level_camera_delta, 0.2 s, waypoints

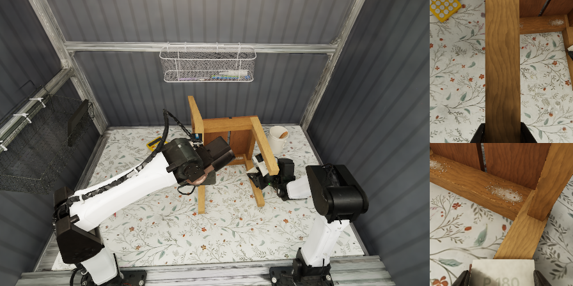R 191 763 536, -52 50 69, 80 0 61, 54. L -43 543 373, -2 83 55, 100 0 4, 28. Camera 805, 1 73 68, 100 -2 0

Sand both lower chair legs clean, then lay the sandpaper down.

R500515530493503498496 L501503500499500500491
